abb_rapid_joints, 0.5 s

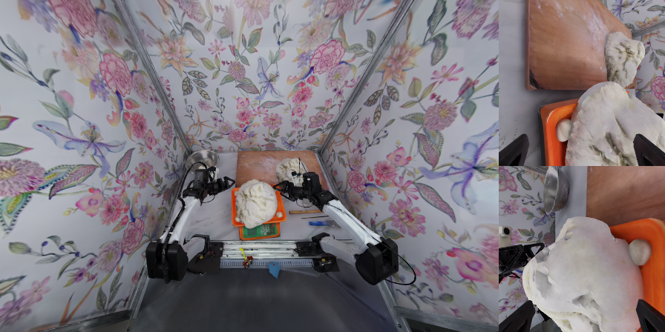R joints 19 63 45 -24 -39 47, 254 -105 205, 36 79 -50, 3 -55 -84, 93. L joints -4 65 50 -32 36 -30, 294 183 203, 52 -62 -59, -5 -71 70, 92. Camera -127 59 893, 63 0 -78, 0 -100 0
T_ROB_R: MoveAbsJ [18.7,62.5,45.5,-23.6,-38.7,46.7], vmax, fine, tool0;
T_ROB_R: g_MoveTo 93.0;
T_ROB_L: MoveAbsJ [-4.3,64.6,50.1,-32.1,36.0,-30.1], vmax, fine, tool0;
T_ROB_L: g_MoveTo 92.3;

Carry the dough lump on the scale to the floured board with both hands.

T_ROB_R: g_MoveTo 93.2;
T_ROB_L: MoveAbsJ [-12.6,52.3,41.1,-30.9,39.4,-49.7], vmax, fine, tool0;
T_ROB_L: g_MoveTo 92.9;
